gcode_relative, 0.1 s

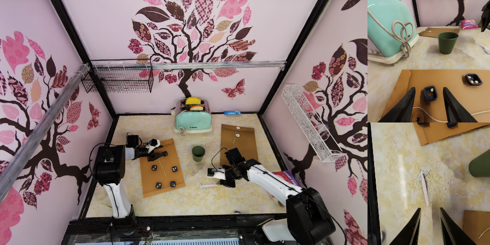R 235 -121 77, 5 43 -90, 100 1 6, 37. L 396 217 64, 37 -86 -35, -93 -36 -8, 52. Camera -85 39 907, 65 5 -76, 8 -100 0

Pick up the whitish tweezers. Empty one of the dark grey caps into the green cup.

T1 G91 G1 X-1.0 Y1.4 Z-2.0 A-0.6 B0.6 C1.2 S36.1
T2 G91 G1 X0.3 Y0.0 Z-0.1 A0.0 B0.0 C0.0 S51.9
